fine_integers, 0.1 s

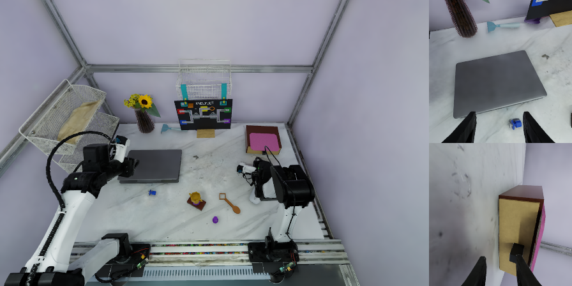R 421 -300 40, 92 -7 -38, 38 -1 92, 32. L 298 281 235, 73 -16 -67, -21 -98 0, 48. Camera -130 -54 881, 63 -1 -78, -1 -100 1
42070,-30014,3969,15246,14370,9454,3151,29768,28093,23534,27730,-2988,12384,4790

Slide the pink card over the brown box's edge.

43971,-29831,7365,14378,13419,10301,3082,29751,28068,23527,27722,-3004,12379,4786
